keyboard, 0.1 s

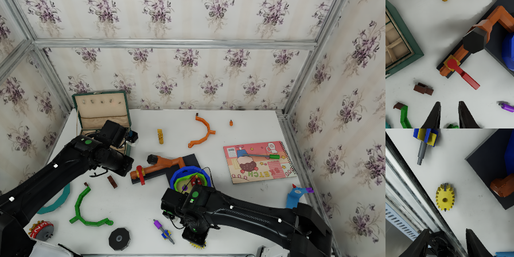R 33 766 213, 6 100 0, 41 -2 91, 46. L -229 710 422, 13 93 34, 90 3 -44, 21. Camera 867, 1 76 65, 100 -2 0

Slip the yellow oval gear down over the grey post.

R> a1 f2 L> x1
